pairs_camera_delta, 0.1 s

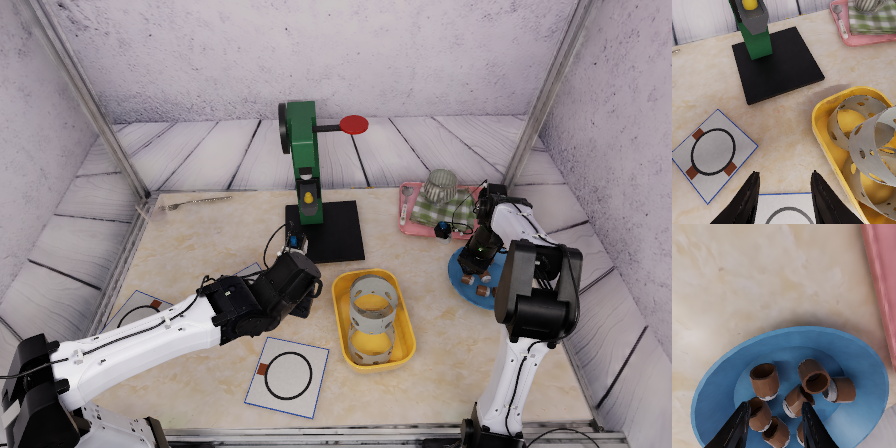R 340 102 965, 1 54 84, 60 -68 43, 36. L -79 119 777, 17 -10 98, 97 22 -14, 37. Camera 875, -2 -65 -76

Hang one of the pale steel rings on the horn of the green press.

R: position x=-1 y=+8 z=+0 rotation rx=-9.0 ry=-3.2 rz=-7.8 grip=-1 | L: position x=+61 y=+19 z=-24 rotation rx=-11.6 ry=+4.2 rz=+9.7 grip=-1
